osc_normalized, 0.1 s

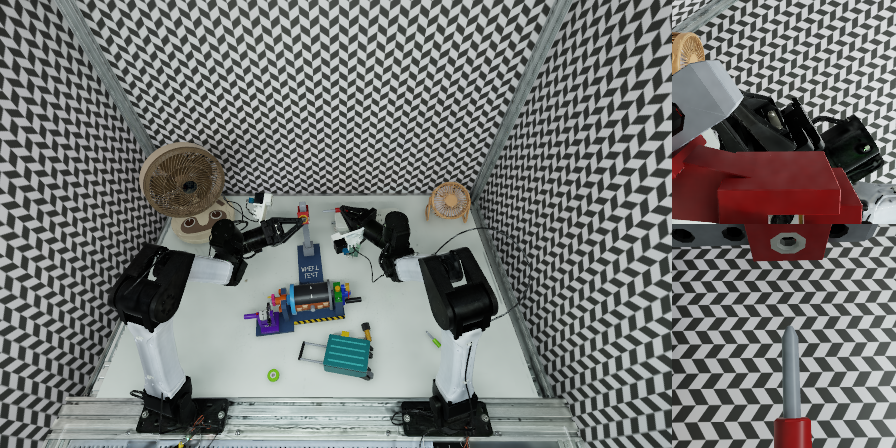R 482 -73 204, 68 73 0, 0 0 100, 13. L 414 51 232, 34 -93 14, -54 -7 84, 41. Camera -114 -60 871, 64 1 -77, 1 -100 -1

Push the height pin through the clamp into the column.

[-0.006, 0.029, -0.001, 0.000, 0.000, 0.000, 1.00, 0.000, 0.000, 0.000, 0.000, 0.000, 0.000, 0.38]
